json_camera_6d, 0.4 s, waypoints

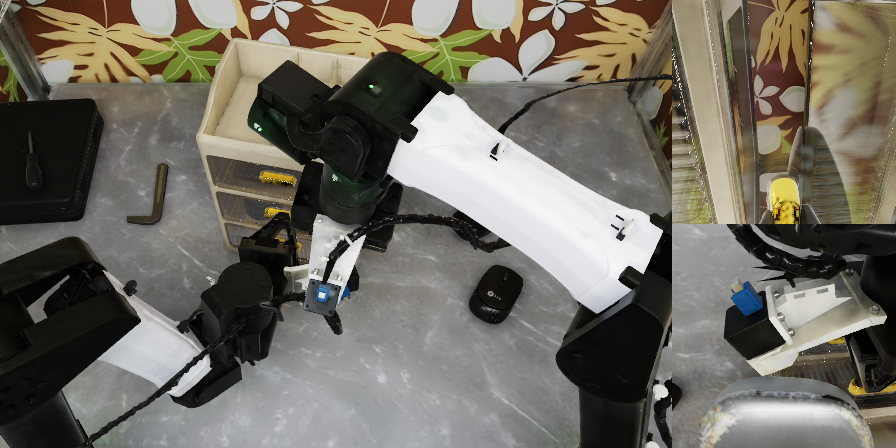R 5 8 661, -7 36 93, -97 -26 2, 55. L -71 -2 788, 18 -75 63, -3 64 77, 12. Camera 779, 0 -57 -82
{"right": {"position": [0.005, 0.008, 0.661], "rotation": [-0.246, 0.899, -0.362, -0.966, -0.256, 0.022], "gripper": 0.055}, "left": {"position": [-0.071, -0.002, 0.788], "rotation": [0.984, 0.152, -0.095, -0.025, 0.641, 0.767], "gripper": 0.012}}

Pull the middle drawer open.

{"right": {"position": [0.005, 0.008, 0.661], "rotation": [-0.247, 0.899, -0.361, -0.966, -0.257, 0.021], "gripper": 0.050}, "left": {"position": [-0.083, 0.035, 0.762], "rotation": [0.984, 0.151, -0.090, -0.027, 0.637, 0.770], "gripper": 0.007}}
